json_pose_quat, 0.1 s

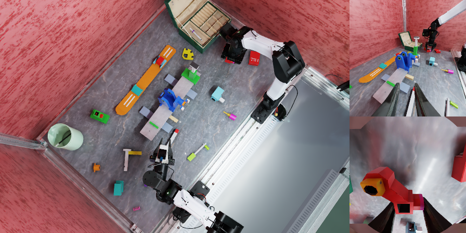R 290 -357 44, -1 0 -100, -96 -30 1, 47. L 256 180 190, 50 -85 -15, -86 -51 0, 26. Camera 149 255 1323, 13 -16 -98, -77 -64 0
{"right": {"position": [0.290, -0.357, 0.044], "rotation": [0.004, 0.805, -0.593, -0.005], "gripper": 0.047}, "left": {"position": [0.256, 0.180, 0.190], "rotation": [0.323, 0.657, -0.375, 0.568], "gripper": 0.026}}

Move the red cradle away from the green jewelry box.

{"right": {"position": [0.301, -0.355, 0.043], "rotation": [-0.010, 0.790, -0.613, 0.005], "gripper": 0.002}, "left": {"rotation": [0.323, 0.657, -0.376, 0.569]}}
